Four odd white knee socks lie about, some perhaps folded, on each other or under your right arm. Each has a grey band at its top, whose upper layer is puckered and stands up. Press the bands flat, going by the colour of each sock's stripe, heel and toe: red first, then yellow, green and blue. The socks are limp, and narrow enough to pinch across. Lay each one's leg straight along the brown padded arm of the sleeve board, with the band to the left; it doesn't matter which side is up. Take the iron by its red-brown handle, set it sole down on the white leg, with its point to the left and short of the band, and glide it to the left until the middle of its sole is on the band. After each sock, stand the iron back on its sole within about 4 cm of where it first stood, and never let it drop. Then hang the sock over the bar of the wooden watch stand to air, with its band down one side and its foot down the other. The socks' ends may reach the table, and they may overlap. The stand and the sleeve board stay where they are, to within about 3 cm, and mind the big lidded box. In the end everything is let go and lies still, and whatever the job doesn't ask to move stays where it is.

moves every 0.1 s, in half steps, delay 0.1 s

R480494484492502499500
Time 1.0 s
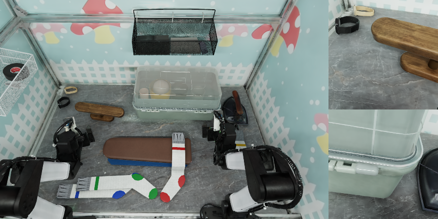C552 R565694382502538592599487503095 L405694371477536590597500525094

R461486468482502498500
R445476454476504497500
R449474450472508499500
R457484449468514499500
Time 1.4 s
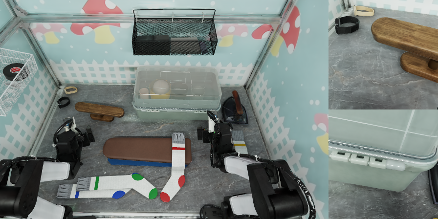C552 R556691377499543590599487507095 L405694371477536590597500525094

R461494446462516498500
R462496442460518498495
R464490440462518498495
R466486438464520500500
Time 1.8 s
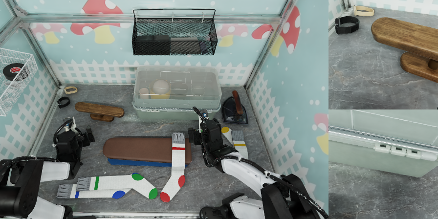C552 R545687370500556583599487509092 L405694371477536590597500525094

R469484436464520500500
R469482436466520502500
R467480436466520502500
R467486436464522502500
